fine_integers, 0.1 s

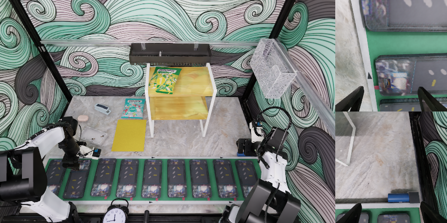R 314 -433 142, 69 1 -72, 0 -100 -1, 90. L 262 345 66, -4 2 -100, -100 0 4, 77. Camera -130 -60 887, 65 -1 -76, 0 -100 1
31427,-43264,14177,-29060,92,-11609,8969,26185,34534,6644,22170,-22073,-591,7748

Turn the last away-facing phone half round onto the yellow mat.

31452,-43245,14185,-29035,66,-11627,8946,25702,34326,6292,21867,-21968,-666,7860
